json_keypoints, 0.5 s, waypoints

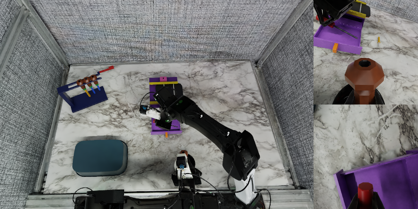R 343 38 94, 9 37 -93, 97 -25 0, 15. L 157 -67 136, 90 -9 -43, 3 -96 27, 20. Camera 32 49 914, 44 -1 -90, -2 -100 0
{"right": {"points": [332.4, -5.6, 205.0, 326.3, 42.9, 93.9, 360.6, 34.1, 93.9]}, "left": {"points": [49.6, -55.9, 187.2, 158.0, -86.1, 140.9, 156.8, -47.8, 130.2]}}

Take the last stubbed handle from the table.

{"right": {"points": [334.4, -4.9, 183.9, 335.3, 38.8, 71.7, 354.6, 33.8, 71.6]}, "left": {"points": [49.6, -55.9, 187.2, 157.7, -76.6, 138.2, 157.1, -57.3, 132.9]}}
